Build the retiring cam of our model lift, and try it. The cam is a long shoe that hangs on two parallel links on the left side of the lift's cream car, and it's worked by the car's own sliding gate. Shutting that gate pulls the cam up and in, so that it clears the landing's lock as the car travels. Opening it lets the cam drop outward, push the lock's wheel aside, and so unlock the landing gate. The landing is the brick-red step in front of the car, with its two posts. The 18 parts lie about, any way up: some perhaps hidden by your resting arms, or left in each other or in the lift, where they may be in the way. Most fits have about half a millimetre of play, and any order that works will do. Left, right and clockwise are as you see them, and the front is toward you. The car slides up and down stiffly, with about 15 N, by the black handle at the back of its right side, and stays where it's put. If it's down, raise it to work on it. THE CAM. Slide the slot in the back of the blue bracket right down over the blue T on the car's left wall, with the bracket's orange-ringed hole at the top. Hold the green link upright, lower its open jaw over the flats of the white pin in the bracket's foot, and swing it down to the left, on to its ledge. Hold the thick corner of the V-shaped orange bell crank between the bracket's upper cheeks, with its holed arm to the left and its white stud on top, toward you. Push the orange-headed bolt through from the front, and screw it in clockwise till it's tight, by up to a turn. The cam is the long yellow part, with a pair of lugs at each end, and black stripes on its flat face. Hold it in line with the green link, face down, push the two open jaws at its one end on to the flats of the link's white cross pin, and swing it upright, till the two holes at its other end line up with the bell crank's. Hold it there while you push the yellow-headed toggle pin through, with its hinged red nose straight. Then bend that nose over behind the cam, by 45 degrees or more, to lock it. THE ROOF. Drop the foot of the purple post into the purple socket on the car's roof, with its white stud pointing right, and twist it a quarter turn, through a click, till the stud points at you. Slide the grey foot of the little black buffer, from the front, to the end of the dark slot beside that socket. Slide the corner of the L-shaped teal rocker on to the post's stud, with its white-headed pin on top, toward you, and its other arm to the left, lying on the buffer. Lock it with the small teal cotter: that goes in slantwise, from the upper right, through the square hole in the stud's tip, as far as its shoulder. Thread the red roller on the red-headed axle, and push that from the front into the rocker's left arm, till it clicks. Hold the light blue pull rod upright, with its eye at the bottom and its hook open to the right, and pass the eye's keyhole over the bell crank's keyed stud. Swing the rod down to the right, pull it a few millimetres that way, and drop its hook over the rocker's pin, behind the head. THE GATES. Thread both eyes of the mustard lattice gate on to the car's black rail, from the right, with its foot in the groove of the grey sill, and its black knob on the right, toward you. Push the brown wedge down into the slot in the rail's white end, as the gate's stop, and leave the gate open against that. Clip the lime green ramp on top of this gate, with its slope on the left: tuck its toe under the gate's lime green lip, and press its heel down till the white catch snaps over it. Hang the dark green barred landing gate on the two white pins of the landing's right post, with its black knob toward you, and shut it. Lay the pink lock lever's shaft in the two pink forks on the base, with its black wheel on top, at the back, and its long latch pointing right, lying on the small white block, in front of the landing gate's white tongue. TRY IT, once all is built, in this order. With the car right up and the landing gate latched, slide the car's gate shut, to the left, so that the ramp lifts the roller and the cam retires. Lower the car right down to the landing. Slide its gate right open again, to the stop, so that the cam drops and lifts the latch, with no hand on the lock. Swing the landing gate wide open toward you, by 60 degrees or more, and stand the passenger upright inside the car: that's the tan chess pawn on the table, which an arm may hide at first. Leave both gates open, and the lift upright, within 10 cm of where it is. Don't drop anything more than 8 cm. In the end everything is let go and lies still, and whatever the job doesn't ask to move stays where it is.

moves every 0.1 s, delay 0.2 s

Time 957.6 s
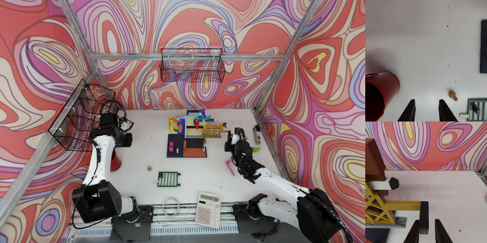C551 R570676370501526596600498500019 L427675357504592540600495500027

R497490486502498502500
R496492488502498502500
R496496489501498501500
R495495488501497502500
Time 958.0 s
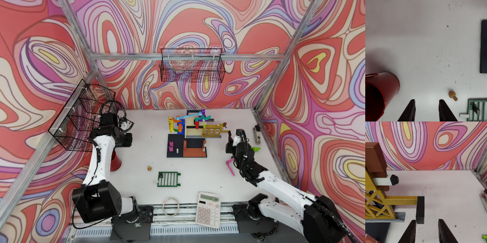C551 R571674367503526596600498497026 L427675357504592540600495500027

R495493489502497502500
R495492489502497502500
R494494489502496502500
R494495491501497502500
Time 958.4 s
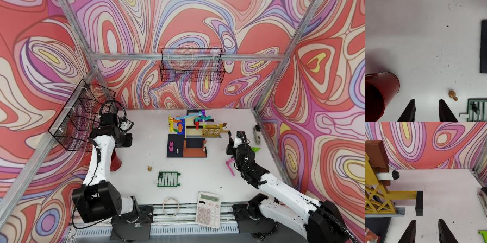C551 R571673364504526596600497497026 L427675357504592540600495500027

R495496494501497502500
R494496496501497502500
R494494497502497503500
R494493498503496503500
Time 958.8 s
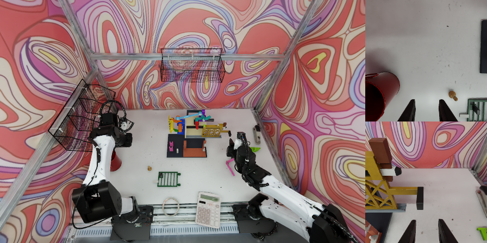C551 R571674362504527596600497497026 L427675357504592540600495500027

R494492498503496503500
R494493499503496503500
R494496500502497502500
R495498500501497501500
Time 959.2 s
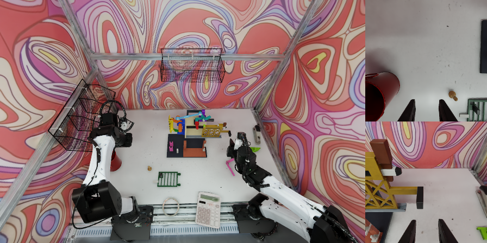C551 R571673361503526596600498498026 L427675357504592540600495500027

R497498500
R498499501
R500499501
R501499500
